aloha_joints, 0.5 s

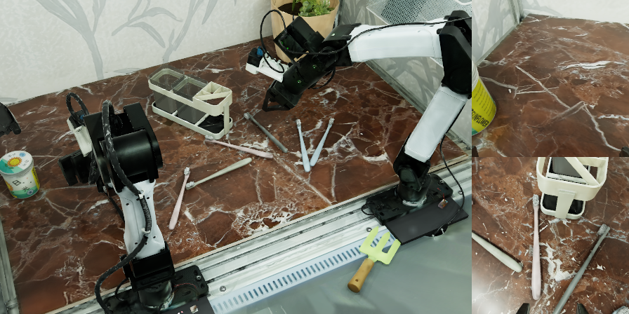R joints 35 80 58 -33 -2 -6, 291 -91 157, 45 37 -81, 66 -75 3, 31. L joints -1 89 24 40 -22 -6, 378 346 90, 85 31 -42, 32 -95 -6, 94. Camera -590 402 968, 65 -30 -70, -42 -91 0
[-0.025, 1.552, 0.411, 0.693, -0.384, -0.099, 1.00, 0.614, 1.389, 1.017, -0.573, -0.032, -0.111, 0.33]

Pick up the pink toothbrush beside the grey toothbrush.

[-0.025, 1.552, 0.411, 0.693, -0.384, -0.099, 1.00, 0.674, 1.446, 1.143, -0.722, -0.031, -0.084, 0.33]
